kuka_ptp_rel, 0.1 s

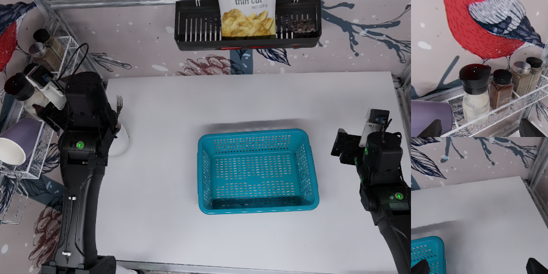R joints 7 71 66 -25 11 9, 392 -292 276, 85 -8 -52, -12 -99 -5, 85. L joints -1 92 112 -38 -63 -17, 388 441 470, 45 88 -15, 89 -45 1, 69. Camera -1 -2 1057, 44 12 -89, 6 -99 -10

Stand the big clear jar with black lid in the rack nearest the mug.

R: GRIP(84.5)
L: PTP_REL {A1 -0.06, A2 0.01, A3 0.04, A4 -0.05, A5 -0.03, A6 -0.03}
L: GRIP(68.9)
